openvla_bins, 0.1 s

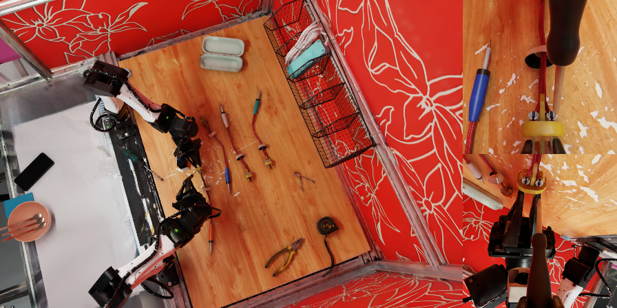R -156 109 1280, -13 -73 67, -82 46 34, 18. L -134 39 1389, 41 79 46, -90 29 32, 14. Camera 1400, 1 -26 -97

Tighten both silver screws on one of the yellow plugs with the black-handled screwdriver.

125 130 121 124 139 118 11 128 128 128 128 128 128 0
